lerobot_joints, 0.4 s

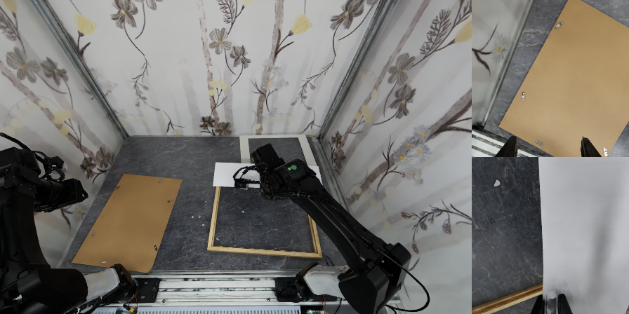R joints 30 80 79 -66 14 -60, 288 -180 212, 43 -2 -90, 90 -4 43, 9. L joints 35 74 84 -79 6 12, 227 449 248, 35 14 -93, 37 -93 0, 50. Camera -60 -60 803, 64 -1 -77, -1 -100 1
{"right_j1.pos": 29.8, "right_j2.pos": 80.1, "right_j3.pos": 78.9, "right_j4.pos": -66.4, "right_j5.pos": 13.6, "right_j6.pos": -60.4, "right_grip.pos": 9, "left_j1.pos": 35.3, "left_j2.pos": 73.9, "left_j3.pos": 84.0, "left_j4.pos": -78.7, "left_j5.pos": 6.1, "left_j6.pos": 11.7, "left_grip.pos": 53}

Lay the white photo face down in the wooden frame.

{"right_j1.pos": 38.7, "right_j2.pos": 70.3, "right_j3.pos": 62.9, "right_j4.pos": -65.0, "right_j5.pos": 15.4, "right_j6.pos": -50.7, "right_grip.pos": 0, "left_j1.pos": 35.3, "left_j2.pos": 73.9, "left_j3.pos": 84.0, "left_j4.pos": -78.7, "left_j5.pos": 6.1, "left_j6.pos": 11.7, "left_grip.pos": 54}
